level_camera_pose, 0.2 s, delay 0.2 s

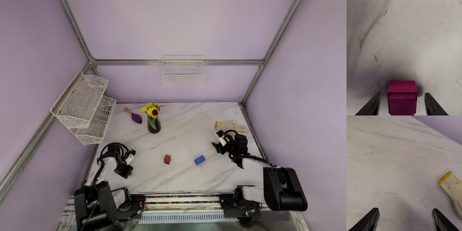R 291 809 463, -40 52 75, 79 -22 57, 69. L -274 869 285, 8 99 10, 88 -2 -47, 55. Camera 890, 1 77 64, 100 -1 0
R573702366460552575579478557069 L432717321508599510588498453055

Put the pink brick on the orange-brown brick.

R561704353436569535531481593060 L431717321507599510589499454041
